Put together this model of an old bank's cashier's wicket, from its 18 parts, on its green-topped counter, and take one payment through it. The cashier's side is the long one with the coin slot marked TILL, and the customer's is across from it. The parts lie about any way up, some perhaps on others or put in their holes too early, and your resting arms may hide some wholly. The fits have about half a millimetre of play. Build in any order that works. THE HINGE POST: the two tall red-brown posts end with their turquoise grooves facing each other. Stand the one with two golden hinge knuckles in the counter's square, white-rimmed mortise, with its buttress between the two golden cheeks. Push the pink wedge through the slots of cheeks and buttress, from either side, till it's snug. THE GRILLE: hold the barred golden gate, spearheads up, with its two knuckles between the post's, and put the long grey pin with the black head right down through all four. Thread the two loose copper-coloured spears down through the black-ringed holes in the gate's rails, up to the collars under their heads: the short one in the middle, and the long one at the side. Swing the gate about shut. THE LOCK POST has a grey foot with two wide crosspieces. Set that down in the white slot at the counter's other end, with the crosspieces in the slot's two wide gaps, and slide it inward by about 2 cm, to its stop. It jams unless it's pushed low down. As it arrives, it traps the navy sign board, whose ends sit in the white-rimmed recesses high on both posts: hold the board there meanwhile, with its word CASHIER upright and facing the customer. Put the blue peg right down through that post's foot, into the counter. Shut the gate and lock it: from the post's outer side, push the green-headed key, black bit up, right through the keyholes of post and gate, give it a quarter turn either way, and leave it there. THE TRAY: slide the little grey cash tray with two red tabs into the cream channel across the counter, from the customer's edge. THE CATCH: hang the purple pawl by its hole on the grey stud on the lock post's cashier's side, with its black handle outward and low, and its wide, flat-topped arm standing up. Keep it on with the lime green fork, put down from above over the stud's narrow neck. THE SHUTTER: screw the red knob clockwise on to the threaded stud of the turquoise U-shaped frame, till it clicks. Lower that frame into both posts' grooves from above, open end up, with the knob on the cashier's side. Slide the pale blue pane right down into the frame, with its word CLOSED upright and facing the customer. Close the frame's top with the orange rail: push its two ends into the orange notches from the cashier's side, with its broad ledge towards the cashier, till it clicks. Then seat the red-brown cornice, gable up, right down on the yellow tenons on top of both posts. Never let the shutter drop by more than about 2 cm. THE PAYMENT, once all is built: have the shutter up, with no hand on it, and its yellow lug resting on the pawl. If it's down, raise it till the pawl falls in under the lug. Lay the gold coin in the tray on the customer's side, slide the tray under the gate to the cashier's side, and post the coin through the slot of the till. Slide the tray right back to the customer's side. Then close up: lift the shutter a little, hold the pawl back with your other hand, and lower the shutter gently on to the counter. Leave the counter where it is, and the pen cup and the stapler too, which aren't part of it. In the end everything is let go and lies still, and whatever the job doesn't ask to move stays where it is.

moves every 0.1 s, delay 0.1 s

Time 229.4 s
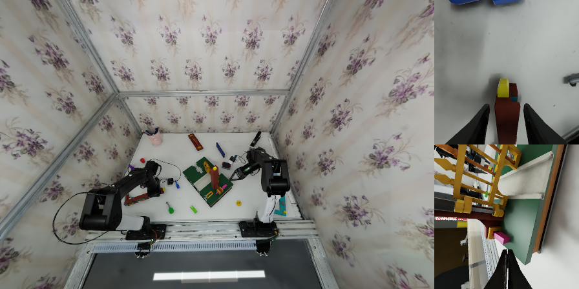C550 R520696346420553471533578553000 L407715334500600502538502408047

R509508510505500497500 L502504499498498500460
R505505507504499498500 L502504498498498500460
R502503504503499499500 L502503498498499500473
R501502502 L501503499498499500477
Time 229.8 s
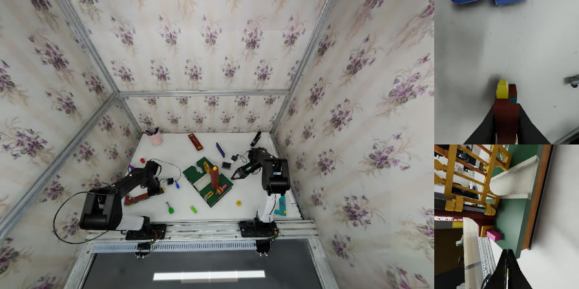C550 R522698349421556473535576555000 L407715334499600502539502408024

L501503499498499500477
L501503499498499500477
L501503499
L501503499
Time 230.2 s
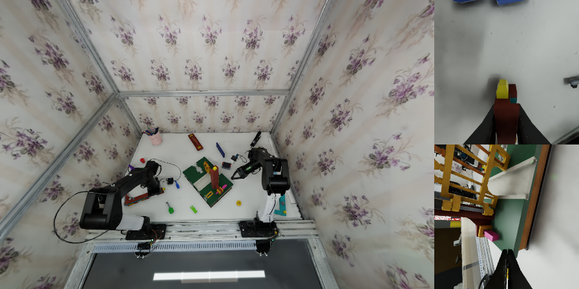C550 R523698349422557474535575557000 L407715334499600501540502408024

L501503499
L501503499
L501496499
L501490499
L501486499
L500486499
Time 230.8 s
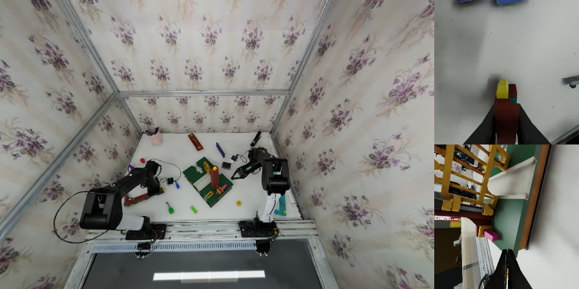C550 R523698349422557474535575557000 L407714333500600500541500409024

L500484501
L500484501
L500482503
L500480503503501500490
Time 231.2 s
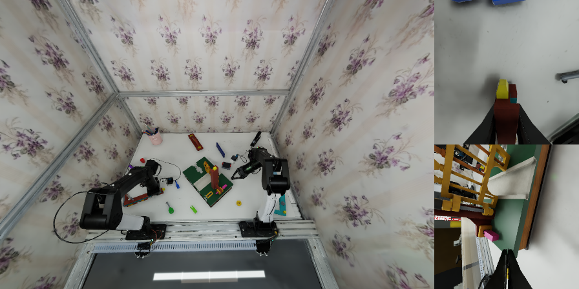C550 R523698349422557474535575557000 L407713332500600498541498409024

L500480503503501500490
L500481502
L500484503
L500487503
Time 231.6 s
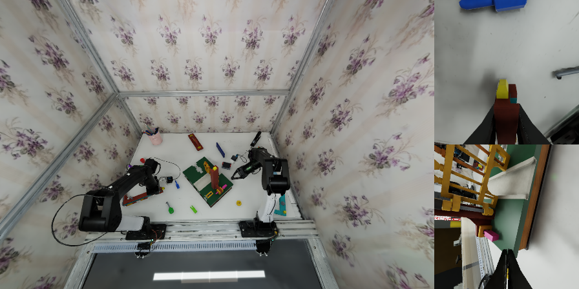C550 R523698349422556474535575556000 L407710333500600499541499409024

L500489503
L500489503
L500489503
L500491503
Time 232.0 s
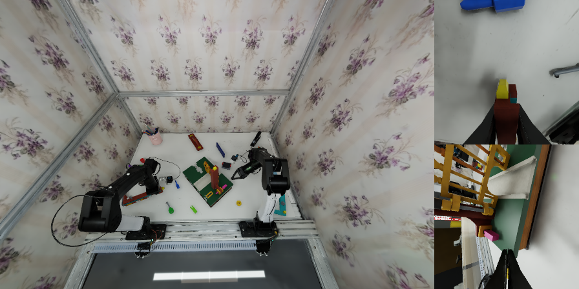C550 R523699349422556474535575556000 L407709333500600499541499409024

L500495502
hold
hold
hold
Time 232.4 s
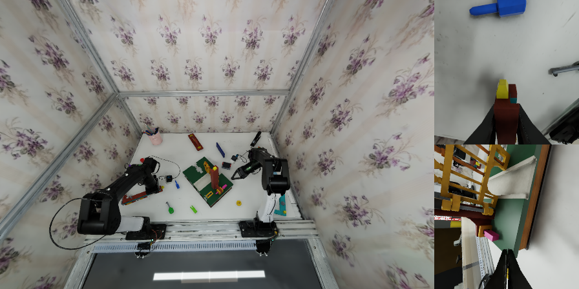C550 R523699349422556474535575556000 L407707333500600500541500409024

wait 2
R497496513501505502500 L507491510504497498490
R495492527502509504500 L515481519508494495490
R493490539504513505500 L521474526511491493490
R487491549507512506500 L525473527512490490490
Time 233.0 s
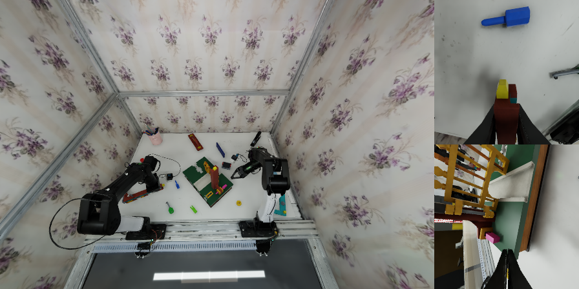C550 R522697352420555477536576554000 L409704337501600505542504409024

R481496552509510508500 L526475524512490488490
R477499553511508509500 L526477524511490487490
R472501551513504509500 L529475527512491486490
R467501549515502510500 L531472530514492485490
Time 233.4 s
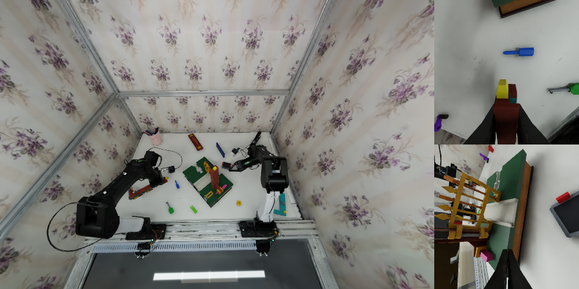C550 R517696366414550490536575556000 L417695344511598517550509414024

R469500545515501509500 L529474528514493485490
R470500540514500509500 L530472528514494484490
R471499537515498509500 L531469529514495484490
R472499533514498508500 L530469529514496484490
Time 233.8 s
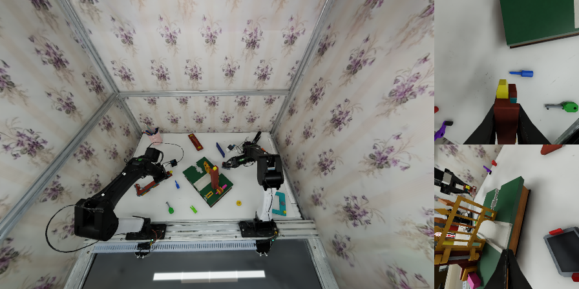C550 R510698374411545494532572562000 L424690350520594527555512417024

R469500529514496508500 L531467530515496483490
R466501528515496509500 L532465529515496482490
R467500526515495509500 L531465528515497483490
R476499521512497507500 L532460529516497483490
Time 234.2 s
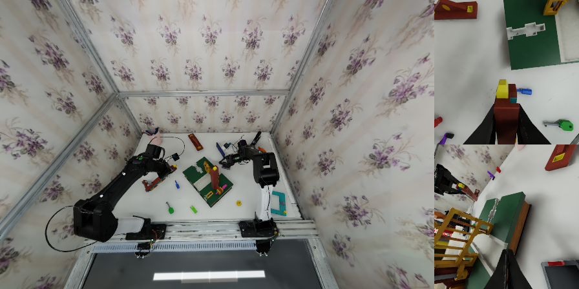C550 R501700380408538494523568570000 L433682357532587538559513421024

R486495517510498504500 L532458529517498482490
R492494514508500503500 L530459527516498483490
R493494513507500502500 L531456526517499482490
R493495511506500502500 L532452526518499481490
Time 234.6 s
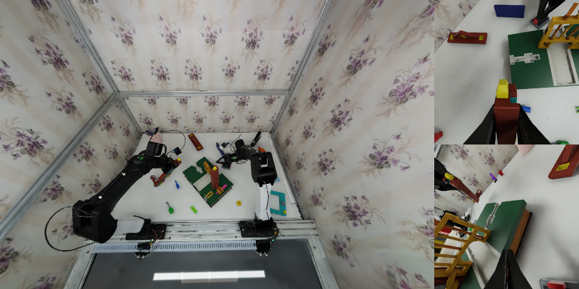C550 R499700382407536495521566572000 L440675362540579546562513423024

R494496509505499502500 L530454525517499482490
R494497508504499501500 L530450524519499481490
R495498505503499501500 L531446524519499479490
R497501502 L528450521518500481490
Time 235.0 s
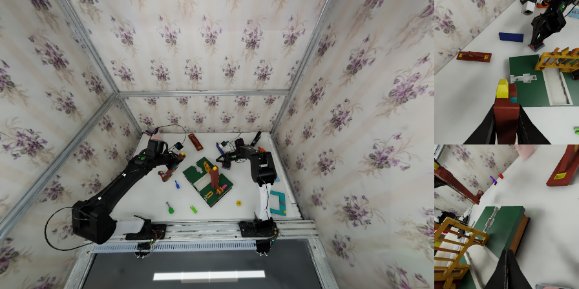C550 R497699384406535496520563575000 L447667367549568554565513425024

R499502500 L529447520519500480490
R500502500 L530444519520500478490
R501502499 L525450516518500481490
L524452514518500480490
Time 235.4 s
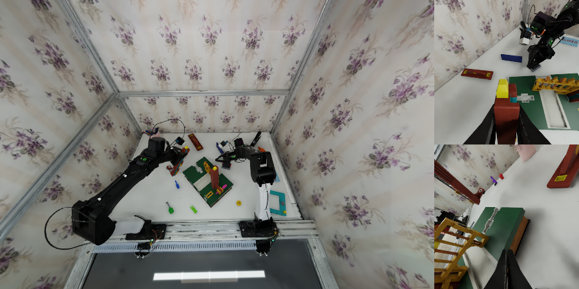C550 R497699384406535496520562576000 L455657371558553562567512427024

L524455512518500480490
L525458509517500478490
L524461506517501478490
L520465504516500478490
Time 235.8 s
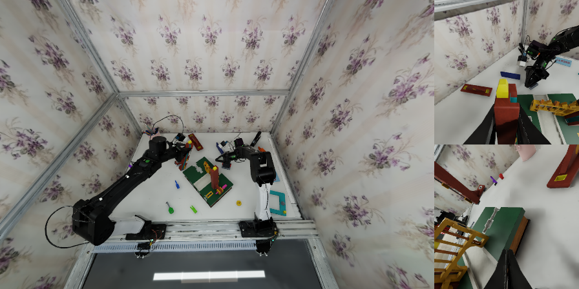C550 R497699384406535496520562576000 L462650374565537567569509428024

L517468503515500479490
L514472501514500480490
L511475500513499482490
L508480498512499483490
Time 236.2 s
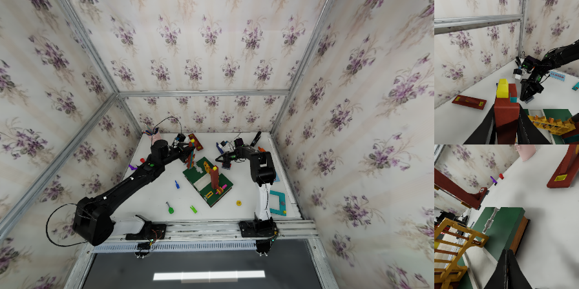C550 R497699384406535496520562576000 L467647374570523568569504428024

L507483497511499484490
L504485497510499486490
L503485496510499487490
L502487496509499488490
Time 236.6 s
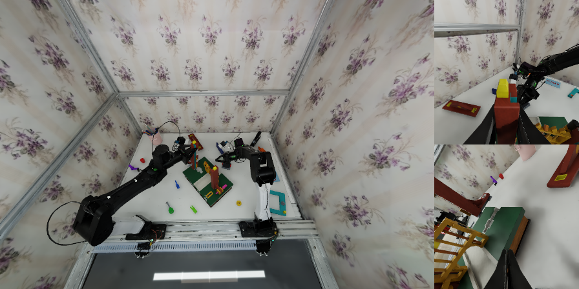C550 R497699384406535496520562576000 L470648372572513568568500427024

L502490495508499488490
L501493495508499489490
L500495496508499490490
L499494498507499492490
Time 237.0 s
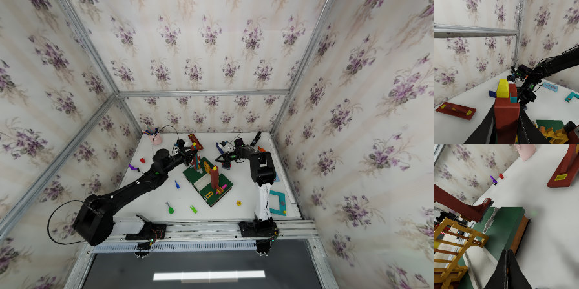C550 R497699384406535496520562576000 L471650370573508568568497427024

L499494500507499493490
L500495501506499494490
L500499501505499495490
L499502501505499495490
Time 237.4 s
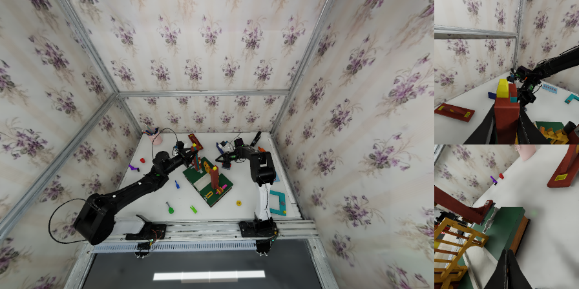C550 R497699384406535496520562576000 L471651370573504568568496427024

L499502501505499496490
L499499501505499496490
L499494500505499496490
L499492500506499496490
